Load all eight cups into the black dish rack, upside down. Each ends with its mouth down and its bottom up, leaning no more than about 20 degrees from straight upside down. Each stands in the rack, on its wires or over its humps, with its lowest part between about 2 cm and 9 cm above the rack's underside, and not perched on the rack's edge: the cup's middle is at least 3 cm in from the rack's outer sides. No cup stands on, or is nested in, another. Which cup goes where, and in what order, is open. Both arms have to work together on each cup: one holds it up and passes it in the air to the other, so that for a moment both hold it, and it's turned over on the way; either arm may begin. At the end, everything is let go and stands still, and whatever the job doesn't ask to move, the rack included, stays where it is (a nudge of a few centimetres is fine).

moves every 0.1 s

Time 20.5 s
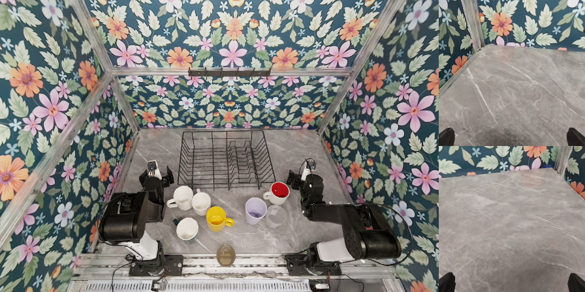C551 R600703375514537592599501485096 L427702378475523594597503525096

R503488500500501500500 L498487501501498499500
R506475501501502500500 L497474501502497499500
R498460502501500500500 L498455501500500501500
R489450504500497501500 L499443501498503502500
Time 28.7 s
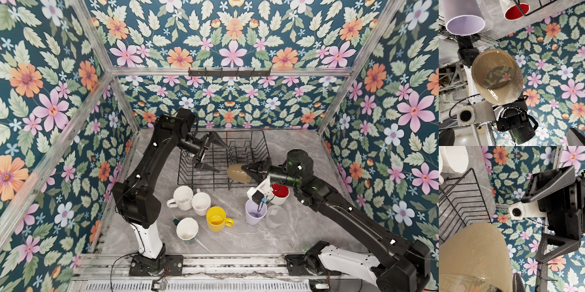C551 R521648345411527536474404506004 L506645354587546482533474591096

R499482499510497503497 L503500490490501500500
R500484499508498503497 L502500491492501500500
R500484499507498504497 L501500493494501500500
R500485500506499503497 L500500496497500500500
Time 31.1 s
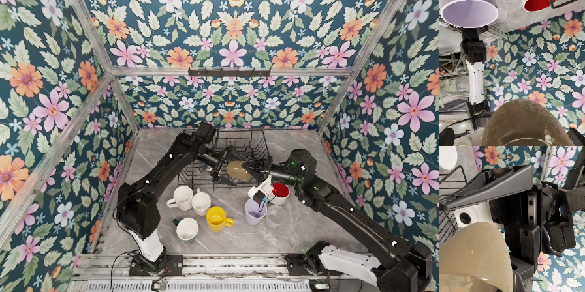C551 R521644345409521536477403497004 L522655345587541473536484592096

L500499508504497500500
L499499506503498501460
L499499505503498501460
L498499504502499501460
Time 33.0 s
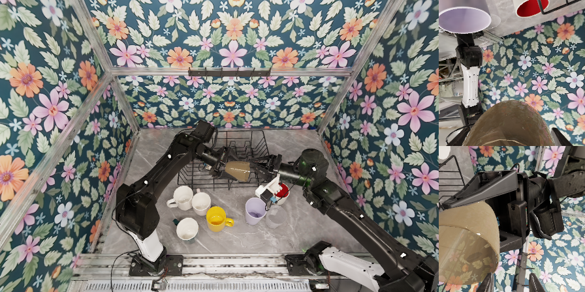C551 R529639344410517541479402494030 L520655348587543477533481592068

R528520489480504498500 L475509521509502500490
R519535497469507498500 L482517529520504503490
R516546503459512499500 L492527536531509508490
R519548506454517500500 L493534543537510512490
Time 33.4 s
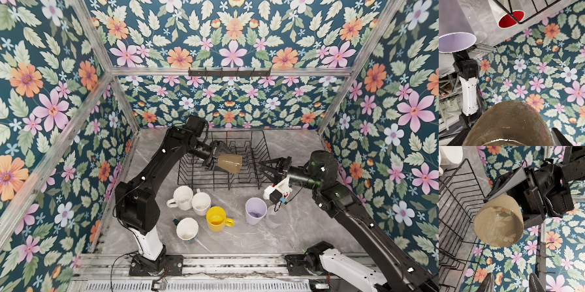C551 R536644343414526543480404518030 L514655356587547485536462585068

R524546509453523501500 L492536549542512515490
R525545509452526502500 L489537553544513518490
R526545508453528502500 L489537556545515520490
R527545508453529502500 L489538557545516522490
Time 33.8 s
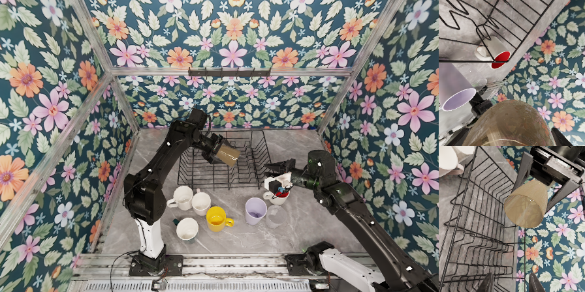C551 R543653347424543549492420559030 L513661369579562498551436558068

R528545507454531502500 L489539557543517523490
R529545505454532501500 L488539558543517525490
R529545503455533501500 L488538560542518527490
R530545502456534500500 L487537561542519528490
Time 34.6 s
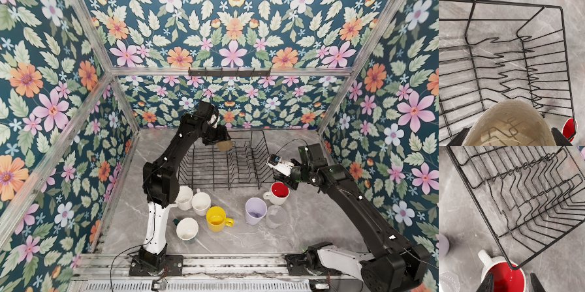C551 R559674355455579542547481586030 L507677400551580532586452483068

R533542494462539494500 L488536559534520536490
R533541492463539493500 L489534557531519537490
R533540491464540491500 L491536546524514531490
R534539490465540489500 L492539536518510525490
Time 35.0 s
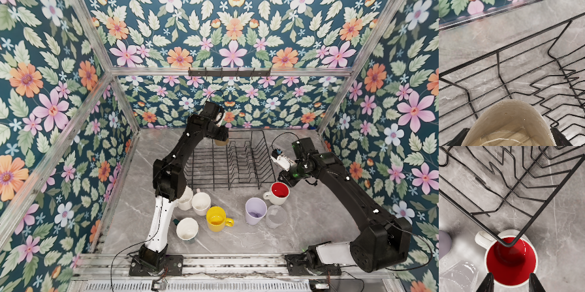C551 R568684357474593528576502565030 L504685414535581547590485459068

R533536488467538487500 L493533522511506517490
R533534486469536486500 L495527516507503511490
R528528485474530487500 L497523512504501508490
R524522484479524488500 L499520510503500506490
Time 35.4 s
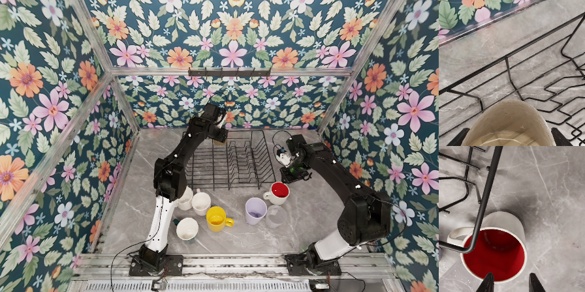C551 R576693359490599511594505535030 L503688417531580551589495454068

R516514483485515491500 L499520508502500505490
R511508484489509494500 L499520507501500505490
R507506485491504496500 L499519505500500505490
R505506487492502497500 L500514504500500503490
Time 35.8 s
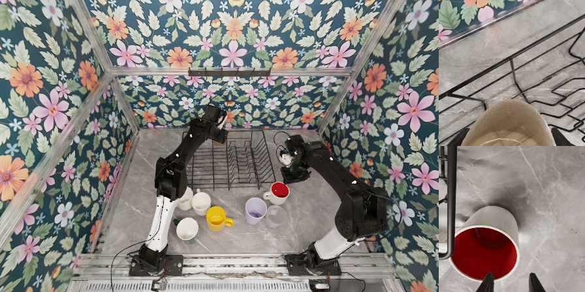C551 R578695358496600507597503525030 L502692418528581552589499454068

R504506487492501498500 L500508502
R504506487492500498500
R503505489493500498500 L500497500
R503504492495500499500 L500497500
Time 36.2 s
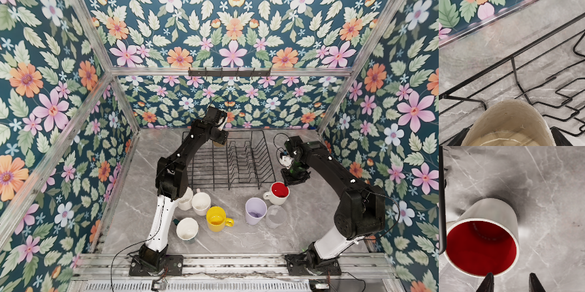C551 R579696355497600501597502525030 L502694419527581552589500454068

R502502496 L500497499
R501500498 L500497499
L500497499
L500498499
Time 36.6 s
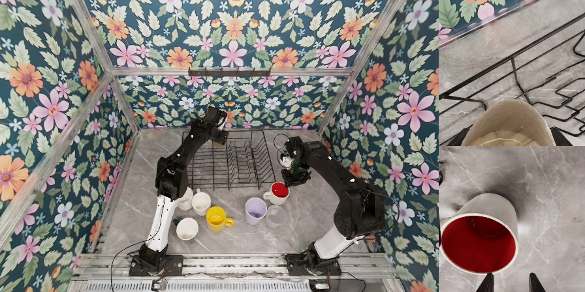C551 R579696355498600499597502524030 L502694419527581552589500454068

L500498499
L500498499
L500498499
L500498499
L500498499
L500498499
L499498499
L499497500
L500496500
L500494500
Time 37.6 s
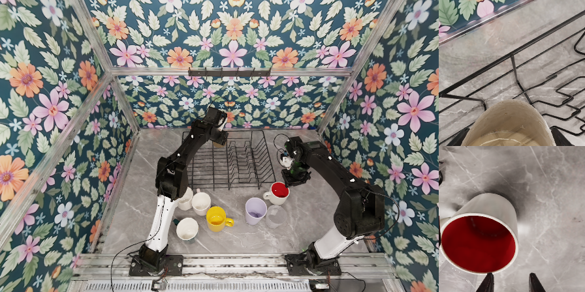C551 R579696355498600499597502524030 L502695418527582551589500454068

L500495500
L500495500
L500495500
R502510504 L502505501505500499490
R505521507 L503515501508500498490
R504532505 L503525502506500499490
R501539500 L505525508505500498490
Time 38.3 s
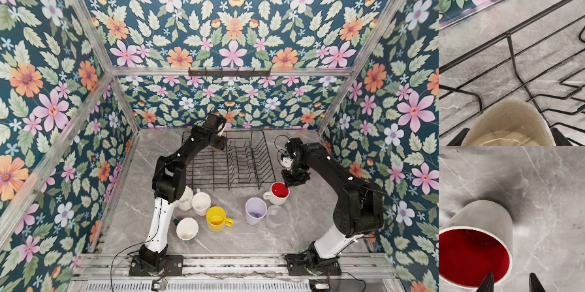C551 R581700356497600500597502523030 L501701416527582551589500454068

R499537499 L505520512506500498490
R498531502 L503523510504499499490
R498521503 L502525506
R498513502 L501522506
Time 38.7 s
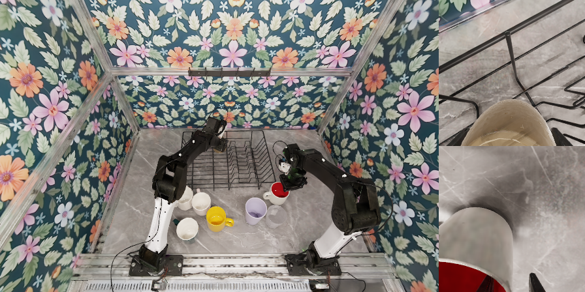C551 R581709356498600499597502523030 L502705417528579555589501454068

R499508500501499500470 L502520505
R499506498500499500470 L501521503
R500506496499499499489 L500521502
R500506495498499500495 L500521502
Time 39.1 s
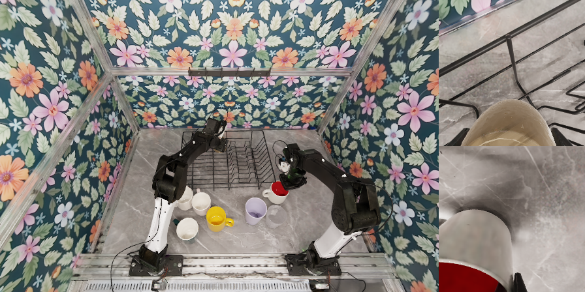C551 R581709357497600501597502523006 L503706418529577556589501454068

R510505489497501500495 L500520501
R519504484496502500495 L500520501
R529498473500508504495 L500521500498499501514
R538492462503513506495 L500520500498499501514
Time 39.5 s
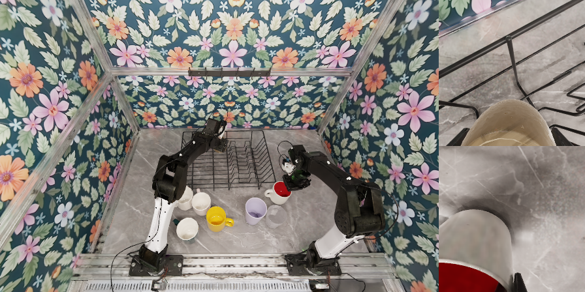C551 R586709354494600504598506518006 L503706419529577557589501454074

R533476459512514507495 L500507500498500501513
R520460467522511508495 L500492500497500501500
R501446481536504509495 L499474502499501503500
R490438490544500510495 L499458505501502505500
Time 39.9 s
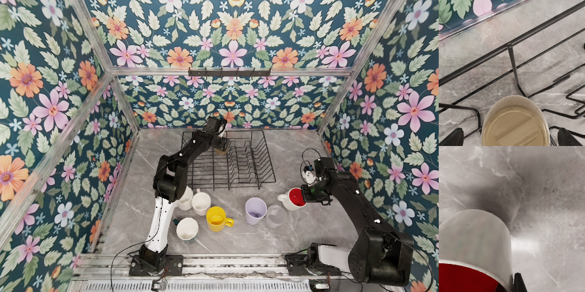C551 R595699341492596526600507506006 L503702420528576558589502454081

R479442498547494511495 L499455496497499499500
R473446507547491511495 L498463484492497494500
R459451520546484513495 L498480465483492484500
R449451529545479515495 L498484453478488475500
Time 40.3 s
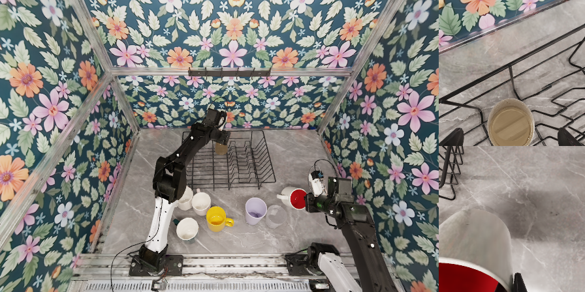C551 R589689337482578560598510516006 L504694417531578555591493458081

R438447536542473518495 L501471446476485467500
R432441538540471521495 L503458447477483462500
R428436537537470524495 L503454450476481460515
R425432535535469526495 L502458449474481460515
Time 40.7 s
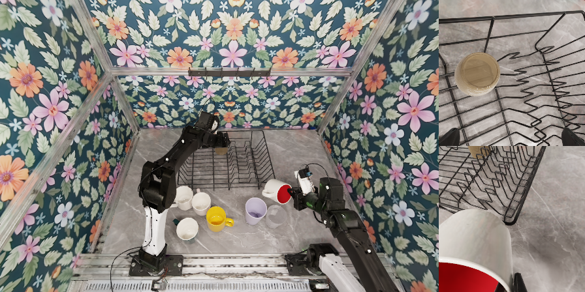C551 R571684344454557567587517546006 L505686401547577543588457480091

R423429531532469527495 L504462449472482461508
R422426527531468528495 L505464449471483461500
R422424522530468528495 L505463448470484461500
R422420517530467529495 L505462447469486462500
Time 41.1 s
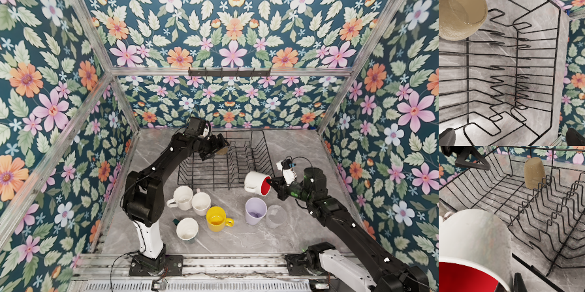C551 R549679352426539555566527570006 L505678385566568533568428513095

R426419513530469528495 L505460447468488463500
R431415510531470528495 L505459447467489464500
R444412507532475526495 L504461448466492466500
R455414503531479524495 L503464449467494469500
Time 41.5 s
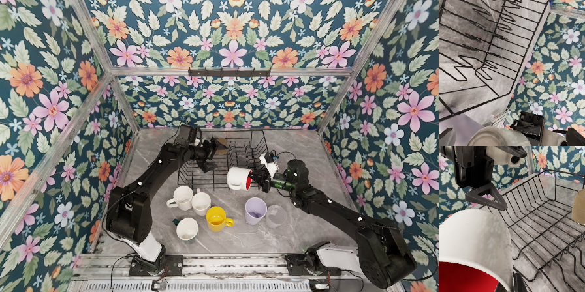C551 R530673357410520538542528586006 L506668371581553523540420545095

R472424498527485519495 L502468457472498474500
R484436496522490515495 L501473464476500479500
R492446495518494512495 L501479477485501486500
R494452496515495510495 L500484485491501491500
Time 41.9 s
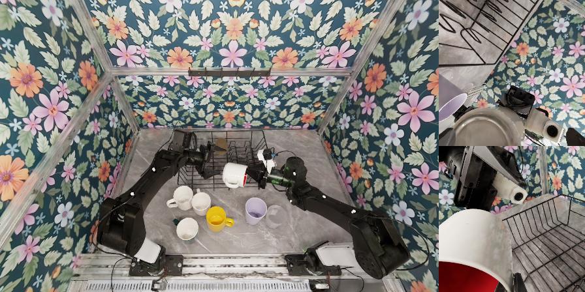C551 R525666357406509532534522592006 L506663363589542515525426562095

R495456497513496509495 L500488490495502494500
R495458497512496509495 L499490492497502496500
R496461498511497508495 L498491493498502497500
R498470497510498506495 L498491493499501497500
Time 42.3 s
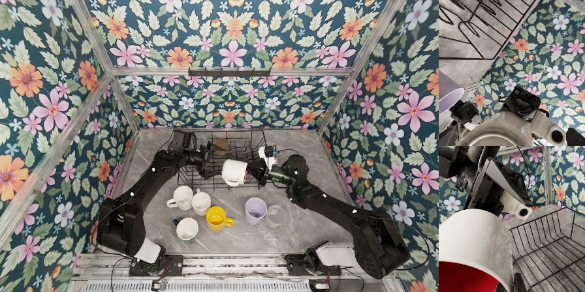C551 R524660357405503530530518594006 L506662362590540514523427564095

R499481498507499504495 L498492494
R501488498505501502495 L499494495
R501493499503501501495 L499498497
R501496500 L499503499
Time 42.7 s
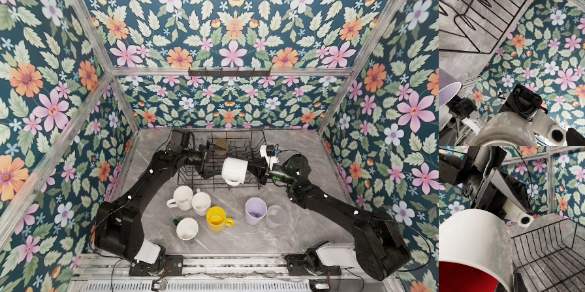C551 R524656356404499528528514595006 L506659361591538513522426563095

R501499502 L499504500
R501502502 L500503500
R501502502 L500502500
R501502501
R501502501
R500502501
R500502501
R501502501
R500502501
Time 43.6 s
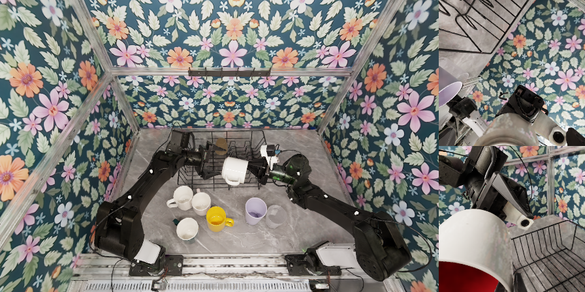C551 R524655356404498529528514595006 L506659360591539513522426564095

R500502501
R500502501
hold
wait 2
L509503497500499500500
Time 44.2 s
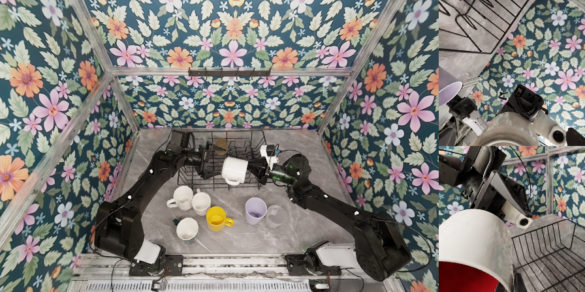C551 R524656356404499529529514595006 L506660360591539513522427564095

L518504494500498499500
L527507493500495498500
L534503494502494496500
L528487492504494496500
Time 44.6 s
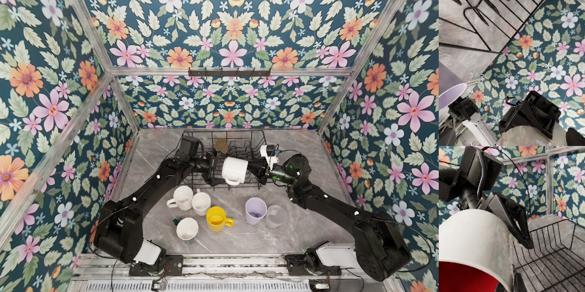C551 R524656356404499529529514595006 L514666356591540513521431569095

L521472490506495496500
L517464485507498496500
L516464479506500497500
R501500502 L512468478505501497500
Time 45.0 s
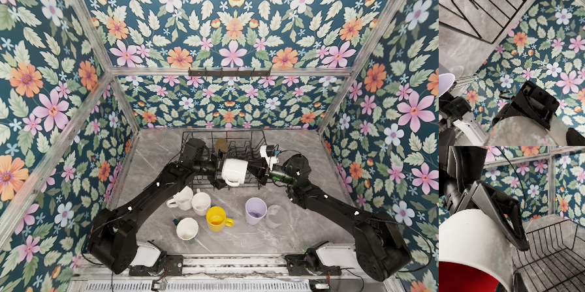C551 R524655355404499528527514595006 L519660351591538516518429568095

R501500502 L505472482503500498500
R501500502 L501479489503499499500
R501500502 L501484494
R501500502 L501487497
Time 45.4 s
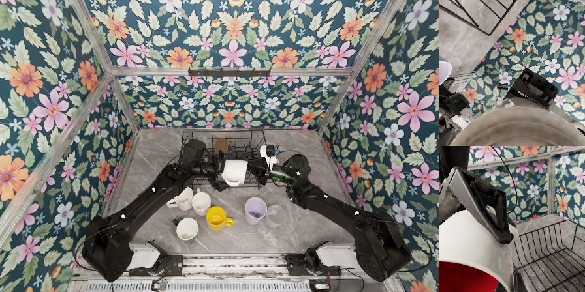C551 R524655356404499528528513595006 L519657348591538517517428567095

R501500502 L502488498
L502488498502501499460
L502488498502501499460
R501499502 L502492496501502499460
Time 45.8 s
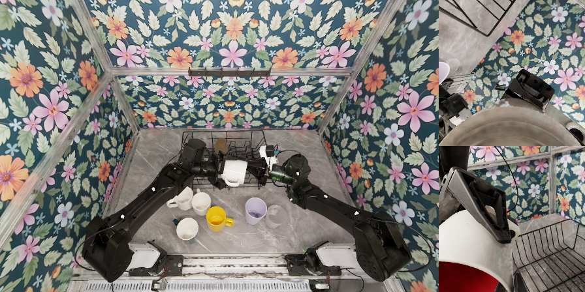C551 R523656355404499527527514595006 L519656349590538519517428567084

R501500502 L502492496502502498460
R501500502 L502493496502502498460
R501500502 L502493496502502498490
R501500502 L502493496502502498490
R501500502 L502493497502502498490
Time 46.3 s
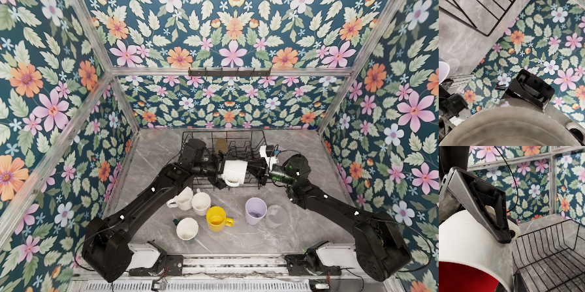C551 R523655355404498527527514595006 L519655348590539519517428567084

R501501502 L502494497502502498490
R501501502 L502494497501502498490
R501501502 L502494497501502498490
R501501502 L502494497501502498490
R501501502 L502494497501502498490
R501501502 L502495497
R501501502 L502495497
R501501502 L502495498
R501502502499501500525 L502495498
R501502502499501500525 L501495498
R500503501499501500518 L501496498
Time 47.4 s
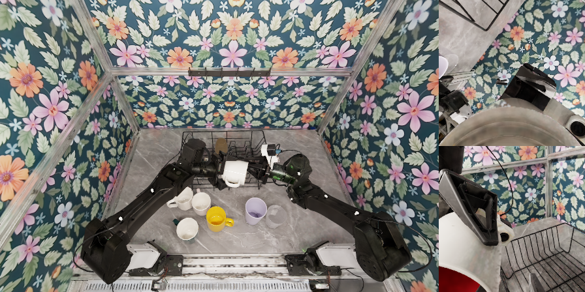C551 R524654356405497530529512595030 L519654347591537517517427566084

R498506497498498499500 L500500503
R498507497497498499500 L500501503
R498507497497498498500 L500501503
R510506494498498499500 L500501503
R522504491499498500500 L500501503
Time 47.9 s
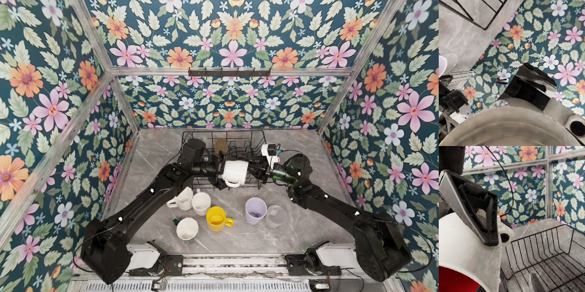C551 R525653356404496529528511595030 L520653347592536517517426566084

R531509486495498498500 L485501506
R536516484489499496500 L470504510498498500490
R514526486481500493500 L465512525506496507490
R489535485475497492500 L466518540515493515490
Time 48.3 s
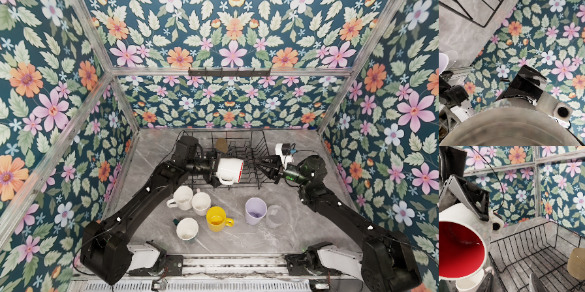C551 R535652355406499535535514593030 L514652349593534515517425564084

R466547478467494486500 L471524554524494524490
R461550479463495480500 L471531567529495531490
R462551479463497471500 L465540574531496537490
R465557476463498463500 L461545574531498541490
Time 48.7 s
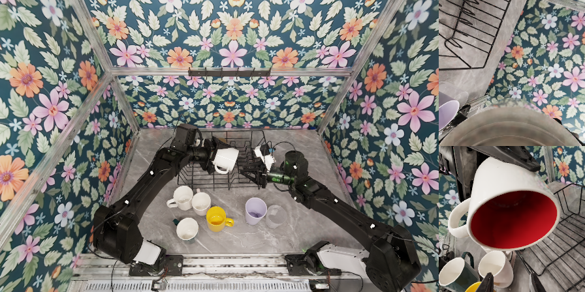C551 R521660351407524529536535587030 L510654365585546526533415541084

R471564471466496455500 L458546570530502543490
R478568466469495450500 L457545568529505544490
R485567462475492447500 L456544565527509546490
R491565459479489445500 L454544562526511547490
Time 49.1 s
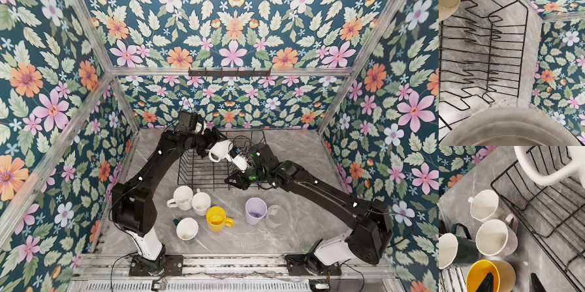C551 R507672347427566516549535580030 L504662384571562535562422511084

R496559458484486445500 L453545560524513547490
R501554458487484445500 L451546557523515548490
R506549458491482448500 L449547556521516548490
R510544459493481450500 L448547555520517549490
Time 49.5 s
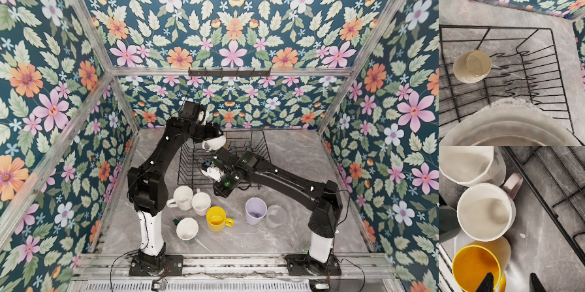C551 R498685340465594504550515585030 L497670401554573542584449480084

R515536463494483458500 L448545551518518548490
R518528468495485465500 L448543547516518547490
R522518475494490476500 L453545535511513540490
R521511481494494484500 L457549523507508533490
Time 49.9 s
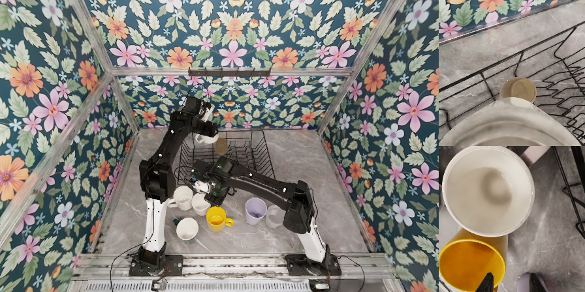C551 R497691335491600504542500591030 L489678415540578548588483456084

R517508483493496490500 L463542512502502525490
R512507484493497493500 L468534509500499519490
R509507484492497494500 L471526509500496515490
R508507484492497495500 L473524508499495513490
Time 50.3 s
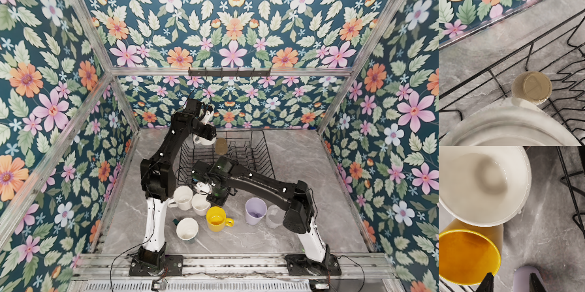C551 R500692334496600504541498591030 L487682415536580548586492450084

R506507485492497496500 L473524508499494512490
R502506488494498497500 L473524508498493511490
R500506491495499498500 L475523507498493510490
R499504495 L480519505498494509490
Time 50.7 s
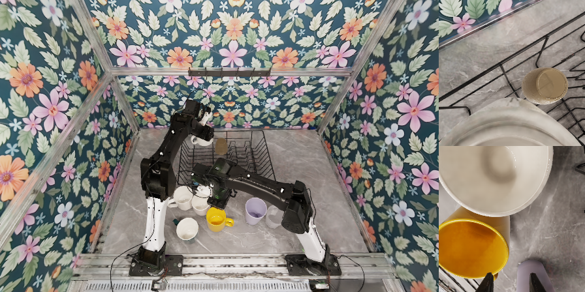C551 R501694331500600499539501592030 L483686417530582548588496452084

R499500498 L487512503499496507490
R499498501 L493503502500497504490
R499497502 L497498500
R499497502 L500497499
